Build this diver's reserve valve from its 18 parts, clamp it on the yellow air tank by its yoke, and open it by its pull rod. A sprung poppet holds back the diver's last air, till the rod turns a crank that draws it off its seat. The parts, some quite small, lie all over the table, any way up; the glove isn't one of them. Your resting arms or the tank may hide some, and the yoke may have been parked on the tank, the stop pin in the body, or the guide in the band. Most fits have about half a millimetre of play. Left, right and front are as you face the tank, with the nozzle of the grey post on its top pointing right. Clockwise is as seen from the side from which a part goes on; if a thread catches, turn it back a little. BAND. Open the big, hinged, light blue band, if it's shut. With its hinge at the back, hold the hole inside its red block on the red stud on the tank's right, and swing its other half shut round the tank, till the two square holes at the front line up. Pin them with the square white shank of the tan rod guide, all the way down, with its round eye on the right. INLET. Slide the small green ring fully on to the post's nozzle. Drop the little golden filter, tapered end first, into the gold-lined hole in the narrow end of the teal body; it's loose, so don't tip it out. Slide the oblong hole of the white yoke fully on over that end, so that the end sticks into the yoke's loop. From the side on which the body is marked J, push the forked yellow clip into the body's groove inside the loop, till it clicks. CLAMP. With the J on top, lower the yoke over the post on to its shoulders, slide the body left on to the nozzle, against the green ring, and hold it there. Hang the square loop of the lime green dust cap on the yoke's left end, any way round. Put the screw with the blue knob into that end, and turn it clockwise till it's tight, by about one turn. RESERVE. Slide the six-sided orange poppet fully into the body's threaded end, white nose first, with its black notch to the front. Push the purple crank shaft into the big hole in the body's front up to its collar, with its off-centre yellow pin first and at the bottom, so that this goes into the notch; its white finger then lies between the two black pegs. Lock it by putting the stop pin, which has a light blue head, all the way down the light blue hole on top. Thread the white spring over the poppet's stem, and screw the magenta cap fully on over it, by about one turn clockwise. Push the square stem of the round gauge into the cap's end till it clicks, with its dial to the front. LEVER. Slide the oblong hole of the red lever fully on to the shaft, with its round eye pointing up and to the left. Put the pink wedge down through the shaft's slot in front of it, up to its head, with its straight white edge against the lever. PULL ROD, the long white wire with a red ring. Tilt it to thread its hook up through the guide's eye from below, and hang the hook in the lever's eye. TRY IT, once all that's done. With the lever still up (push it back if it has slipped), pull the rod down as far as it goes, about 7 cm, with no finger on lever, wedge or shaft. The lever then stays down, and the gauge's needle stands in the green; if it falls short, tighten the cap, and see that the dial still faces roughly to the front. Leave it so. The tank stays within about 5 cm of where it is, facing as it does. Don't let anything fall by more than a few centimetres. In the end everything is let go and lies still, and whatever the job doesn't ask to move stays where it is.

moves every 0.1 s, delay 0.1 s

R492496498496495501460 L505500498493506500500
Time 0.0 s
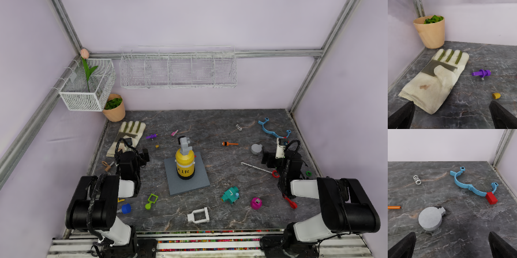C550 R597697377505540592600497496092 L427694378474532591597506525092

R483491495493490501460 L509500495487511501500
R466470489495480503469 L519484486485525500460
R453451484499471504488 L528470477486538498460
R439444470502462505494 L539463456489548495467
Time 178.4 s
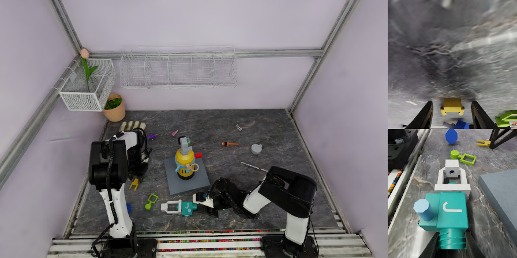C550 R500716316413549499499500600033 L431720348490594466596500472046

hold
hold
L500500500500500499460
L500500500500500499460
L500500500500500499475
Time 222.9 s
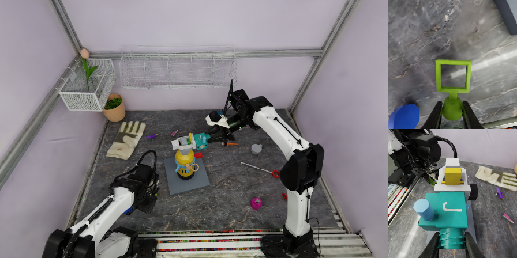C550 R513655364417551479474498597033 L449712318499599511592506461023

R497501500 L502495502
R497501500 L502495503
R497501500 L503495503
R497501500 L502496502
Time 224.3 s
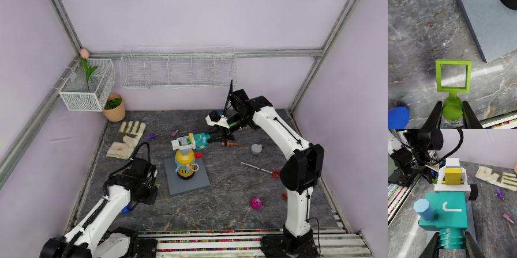C550 R513655364417551479474498597033 L456704325517596521597487480023

R497501500 L539459550513472448490
R497501500 L536452550513475446490
R497501500 L531447543511481447490
R497501500 L527441538511487448490
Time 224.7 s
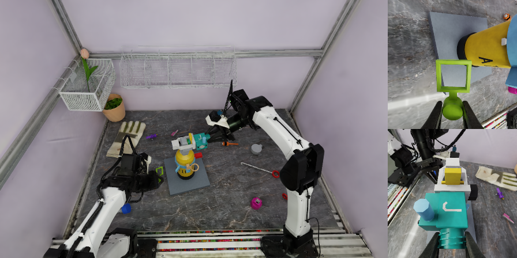C550 R513655364417551479474498597033 L466693339549576542583444506023

R497501500 L522430529511494446490
R497501500 L518422522511500445490
R497501500 L515422508509507449490
R497501500 L513426497508513454490
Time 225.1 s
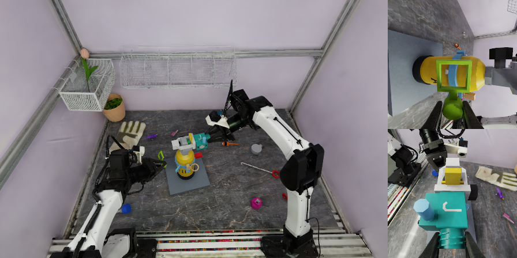C550 R513655364417551479474498597033 L471676348573541555543410511023

R497501500 L516441489506516466490
R497501500 L519454485505516475490
R497501500 L522467487504513485490
R497501500 L524478491503509490490
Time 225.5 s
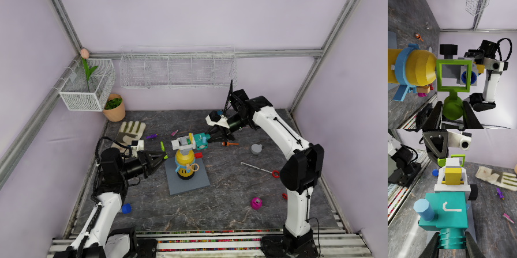C550 R513655364417551479474498597033 L475660347587511549509401506023

R497501500 L517487495503506495490
R497501500 L508494499503502497490
R497501500 L500499503503499499490
R497501500 L499501503503499500490
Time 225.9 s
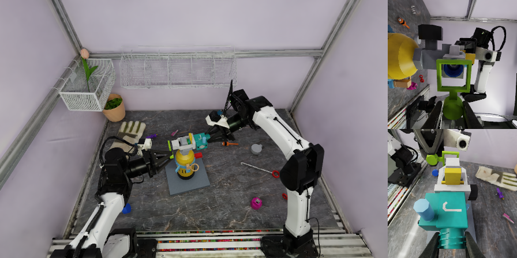C550 R513655364417551479474498597033 L481655345591506541503400506023

R497501500 L498502503504498500490
R497501500 L498502503504499500490
R497501500 L499502502503499500490
R497501500 L499500502
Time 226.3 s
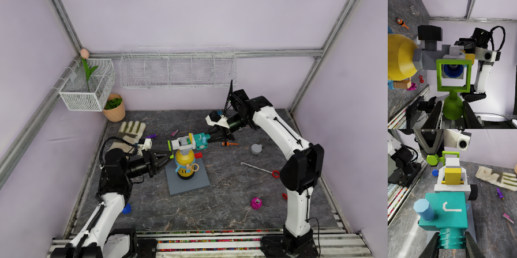C550 R513655364417551479474498597033 L481655345591505542503400505023

R497501500
R497501500
R497501500
R497501500
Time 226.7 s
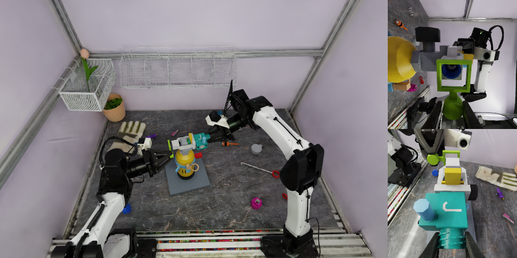C550 R513655364417551479474498597033 L481655345591504542503400502023

R497501500
R497501500 L501503502500499499490
R497501500 L503504504500499498490
R497501500 L504503503
R497501500 L503499502
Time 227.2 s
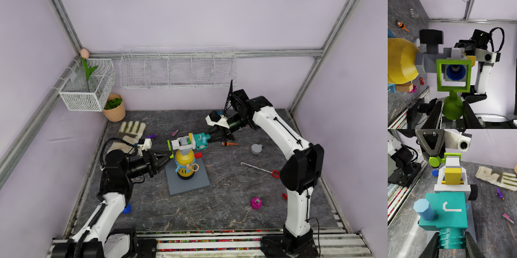C550 R513655364417551479474498597033 L481657346590504543502400504023

R497501500 L503495500
R497501500 L503496499
R497501500 L503498499
R497501500 L503498499
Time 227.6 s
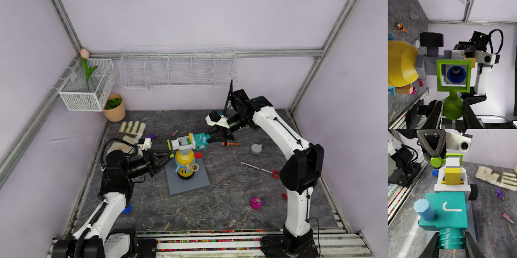C550 R513655364417551479474498597033 L481656347590503544501400503023

R497501500 L502499499
R497501500
R497501500
R497501500
R497501500 L501499499
R497501500 L502499499500501499490
R497501500 L502499499
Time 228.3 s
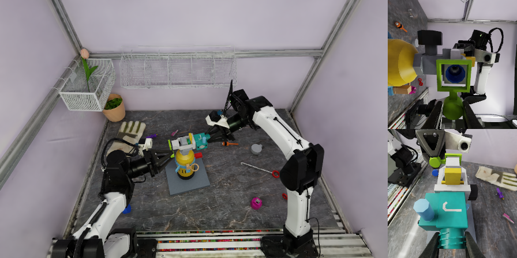C550 R513655364417551479474498597033 L481656346590502543501400503023

R497501500
R497501500
R497501500
R497501500
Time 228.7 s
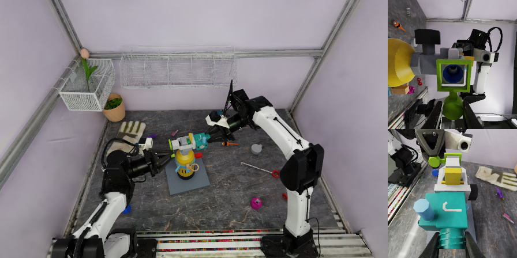C550 R513655364417551479474498597033 L482655346590501543500400502023

R497501500
R497501500
R497501500
R497501500
R497501500 L502500500
R497501500 L503500501
R497501500 L504500501
R497501500 L504500502
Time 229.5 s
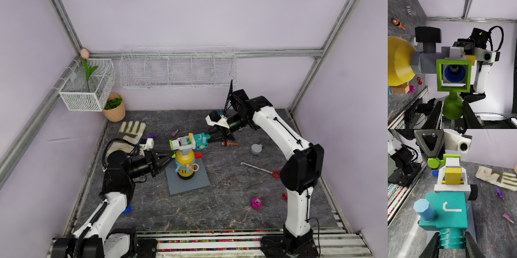C550 R513655364417551479474498597033 L482656346591501542500400503023

R497501500 L506499503
R497501500 L508499503
R497501500 L500500500
R497501500 L500500500
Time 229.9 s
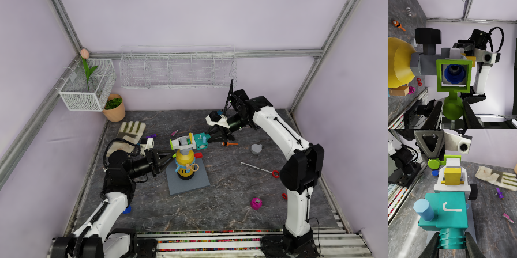C550 R513655364417551479474498597033 L483656347590501543500400502023

R497501500
R497501500
R497501500 L497501498
R497501500 L494500497
R497501500 L492501496
R497501500 L493500496
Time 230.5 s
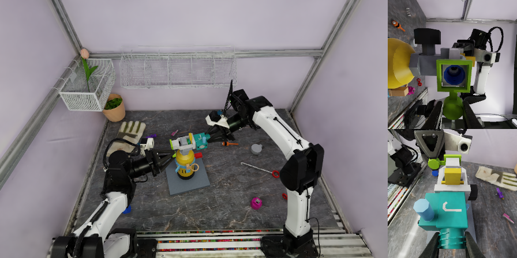C550 R513655364417551479474498597033 L483656347590501543500400502023

R497501500 L493500496499502500490
R497501500 L492499496498503501490
R497501500 L492499497498503501490
R497501500 L496499497
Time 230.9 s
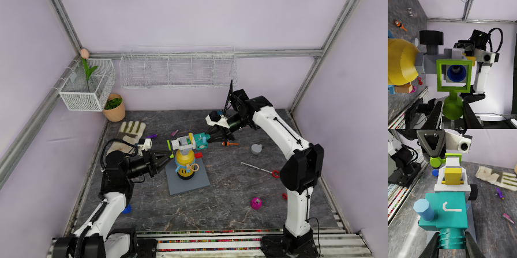C550 R513655364417551479474498597033 L480657346591502542500400504023

R497501500 L499495497
R497501500 L499494499
R497501500 L499493500
R497501500 L499493500
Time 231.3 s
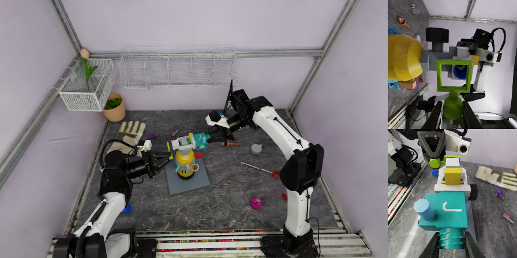C550 R513655364417551479474498597033 L480658345591503541500400506023

R497501500 L499493500
R497501500 L499495500
R497501500 L499497500
R497501500
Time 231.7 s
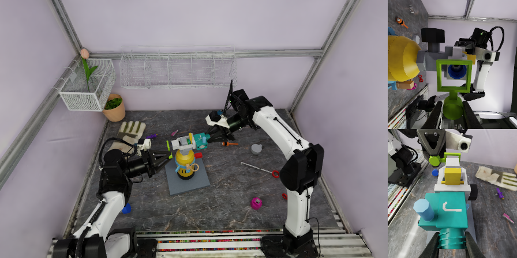C550 R513655364417551479474498597033 L479656345592503540501400505023

R497501500
R497501500
R497501500 L503499500
R497501500 L506499499500501499490
R497501500 L506499500
R497501500 L507499501
R497501500 L507499502501499499490
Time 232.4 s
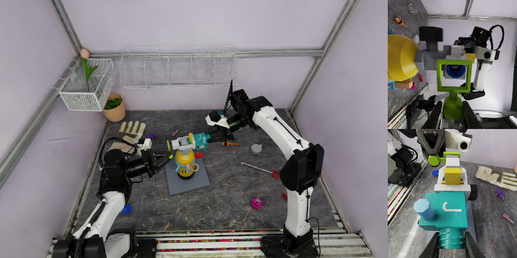C550 R513655364417551479474498597033 L480656345592503539501400504023

R497501500 L506499503
R497501500 L503500503
R497501500 L502501503
R497501500 L501502503
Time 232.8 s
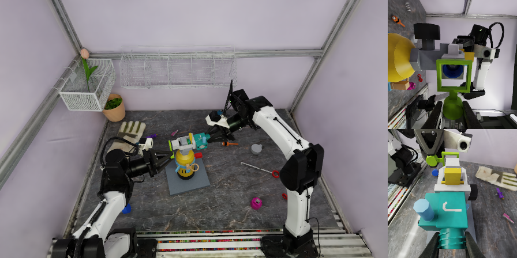C550 R513655364417551479474498597033 L481655345592502539501400502023

R497501500 L501502503
R497501500 L502502502
R497501500 L501503502
R497501500 L501504502
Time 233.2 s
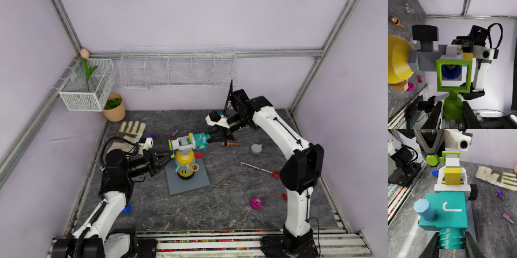C550 R513655364417551479474498597033 L482655345592501539501400502023

R497501500 L500504501
R497501500 L500504500
R497501500 L500503499
R497501500 L500502499
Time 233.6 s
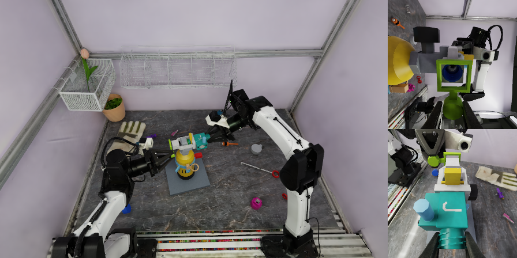C550 R513655364417551479474498597033 L482655346592501540500400503023

R497501500
R497501500
R497501500
R497501500 L502501500
R497501500 L503501501499500499490
R497501500 L505501502
R497501500 L505501502
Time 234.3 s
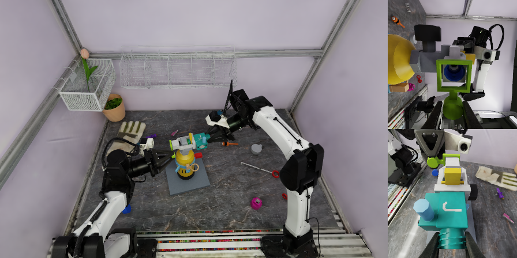C550 R513655364417551479474498597033 L482656346592501540500400504023

R497501500 L506499503
R497501500 L508499503
R497501500 L500500500
R497501500 L500500500
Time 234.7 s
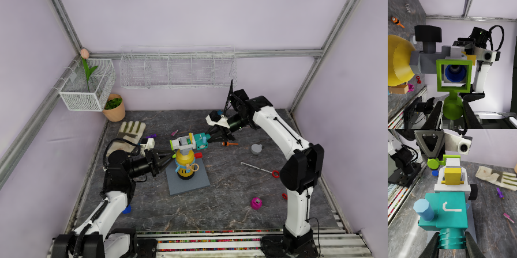C550 R513655364417551479475499597033 L483656346591501541499400504023

R496501500
R496501500
R496501500 L497501499
R496501500 L494501498
R496501500 L492501497
R497501500 L492500498
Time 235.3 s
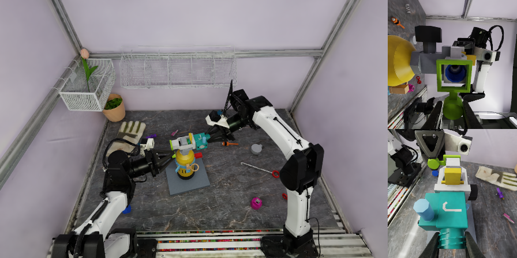C550 R513655364417551479474498597033 L482656346591501541499400503023

R497501500 L492498499500501501490
R497501500 L494497499
R497501500 L496496499
R497501500 L498495499
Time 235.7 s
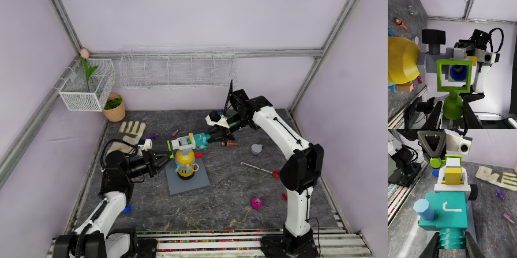C550 R513655364417551479474498597033 L480657346591502541499400505023

R497501500 L498494499
R497501500 L498493500
R498501500 L498493500
R497501500 L499493500
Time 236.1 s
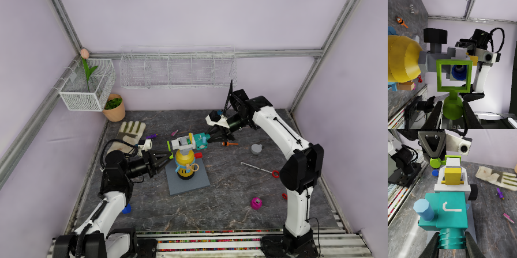C550 R513655364417551479474498597033 L480657346591502541500400506023

R497501500 L500495499
R497501500 L500497499
R497501500
R497501500
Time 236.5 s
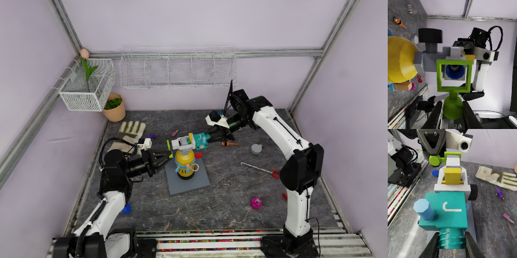C550 R513655364417551479474498597033 L480656346592502540500400504023

R497501500
R497501500 L503500500
R497501500 L505500500500501499490
R497501500 L507500500
R498501500 L507499501501500498490
R497501500 L506500502
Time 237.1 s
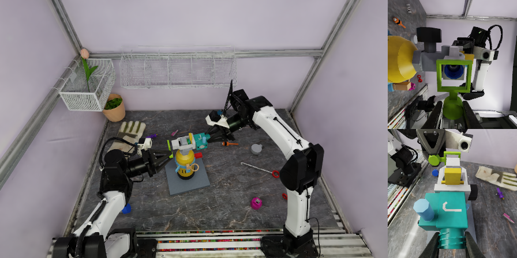C550 R513655364417551479474498597033 L481655345592501539500400503023

R497501500 L504502503
R498501500 L502504503
R497501500 L502505502
R497501500 L502506502
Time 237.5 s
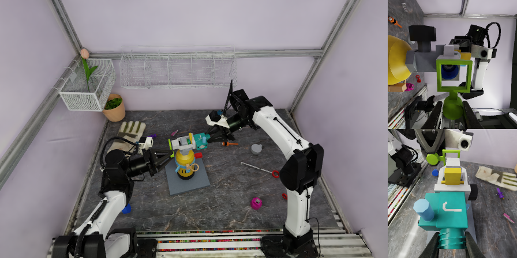C550 R513655364417551479474498597033 L481654345592500539499400501023

R497501500 L502506502
R497501500 L501506501
R498501500 L500505501
R498501500 L500503500
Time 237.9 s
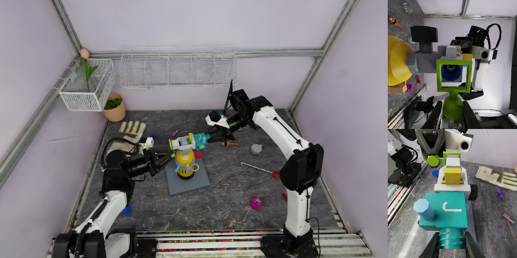C550 R513655364417551479474498597033 L482655346592500539499400502023

R497501500
R497501500
R497501500
R498501500
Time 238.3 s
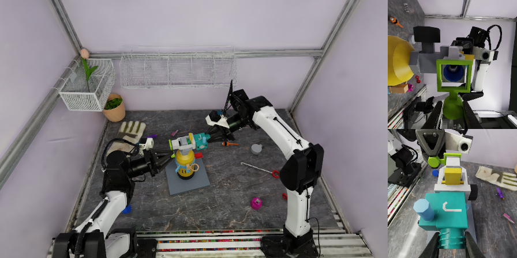C550 R513655364417551479474498597033 L482655346592500540498400503023

R497501500
R497501500 L502500501
R497501500 L503500501
R497501500 L505500502
R497501500 L504499503
R497501500 L506499503
R497501500 L509499504
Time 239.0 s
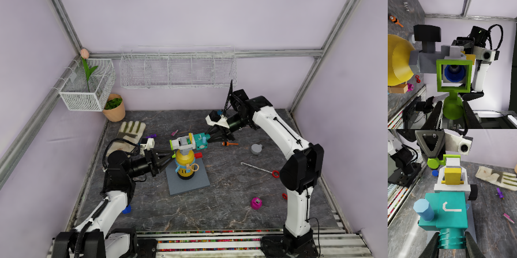C550 R513655364417551479474498597033 L483656346592500540498400503023

R498501500 L500500500
R498501500 L500500500
R497501500
R497501499
R497501500 L497500499
R497501500 L494500498
R497501500 L492500497
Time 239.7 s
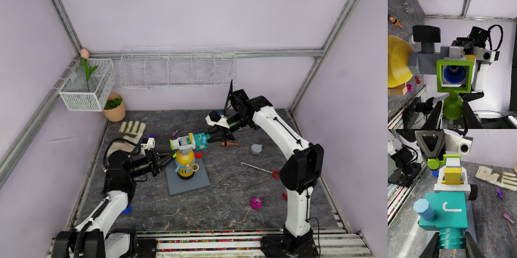C550 R513655364417551479474499597033 L483656346592500540498400503023

R498501500 L494500497
R498501500 L493499497500503500490
R497501500 L492498497499504499490
R498501500 L493498498499504499490
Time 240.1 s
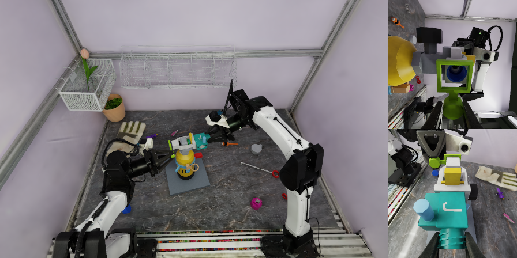C550 R513655364417551479474499597033 L481656346592500540498400504023

R498501500 L496497498500503500490
R497501500 L499496497501503500490
R497501500 L499495498
R498501500 L498495499
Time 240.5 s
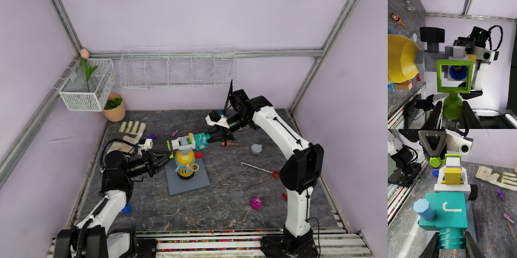C550 R513655364417551479474499597033 L480657346592500538498400505023

R497501499 L498496500
R498501500 L498496500
R498501500 L499496500
R498501500 L500496501
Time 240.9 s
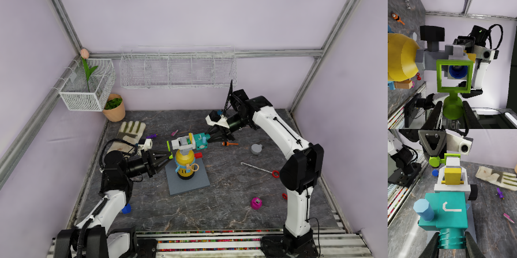C550 R513655364417551479474499597033 L480657345593500537498400505023

R498501500 L500496501
R497501500 L500498501
R497501500
R498501500
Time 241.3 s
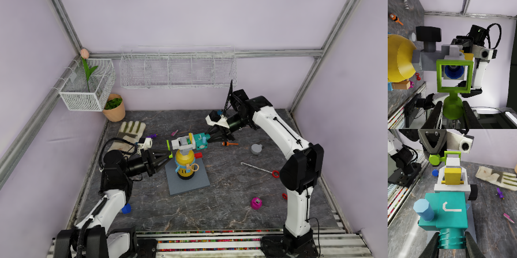C550 R513655364417551479474499597033 L480656346593499537498400504023

R498501500
R498501500 L503500500
R497501500 L506500500499501500490
R498501500 L508500500
R498501500 L508500501
R498501500 L506501502
R497501500 L503502503
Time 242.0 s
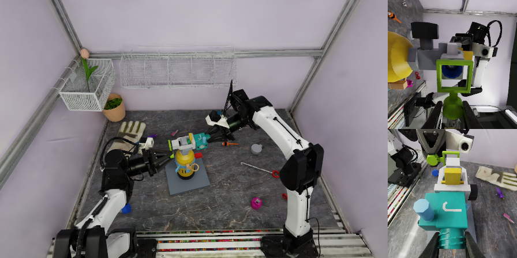C550 R513655364417551479474499597033 L481655345594499535498400503023

R497501500 L502503503
R498501500 L501503502
R498501500 L501503502
R498501500 L501503502
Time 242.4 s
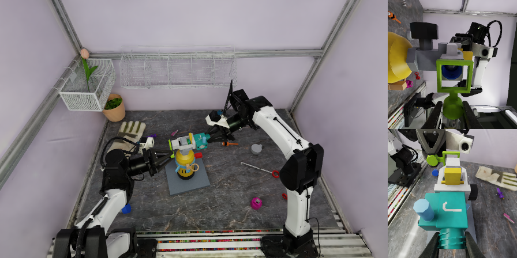C550 R513655364417551479474499597033 L482655345593499536498400503023

R498501500 L501503502
R498501500 L501503501
R498501500
R498501500
